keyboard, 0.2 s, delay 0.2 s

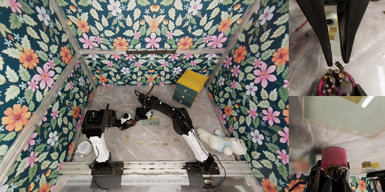R -71 846 439, -55 80 -24, 39 -1 -92, 13. L -108 879 430, 92 35 19, 21 -1 -98, 45. Camera 906, -1 78 63, 100 1 0

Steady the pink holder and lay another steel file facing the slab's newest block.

R> f1 x1 L> x6
